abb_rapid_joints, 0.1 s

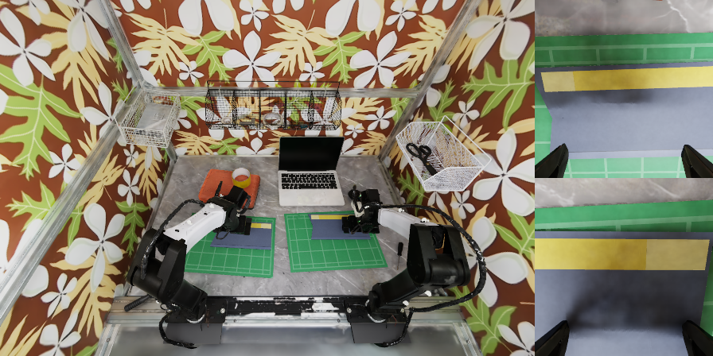R joints -3 91 46 -30 -2 -2, 302 -310 19, 24 0 -97, 0 -100 0, 93. L joints -24 88 56 -47 -4 -20, 275 194 68, 20 -1 -98, -8 -100 -1, 94. Camera -115 68 878, 63 -1 -78, 0 -100 1
T_ROB_R: MoveAbsJ [-2.6,91.1,46.3,-30.4,-1.7,-2.4], vmax, fine, tool0;
T_ROB_R: g_MoveTo 93.2;
T_ROB_L: MoveAbsJ [-24.3,87.9,56.1,-46.8,-4.1,-19.8], vmax, fine, tool0;
T_ROB_L: g_MoveTo 93.8;

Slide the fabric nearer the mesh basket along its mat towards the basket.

T_ROB_R: MoveAbsJ [-7.4,93.1,46.2,-33.3,-1.9,-10.3], vmax, fine, tool0;
T_ROB_R: g_MoveTo 94.2;
T_ROB_L: g_MoveTo 94.0;
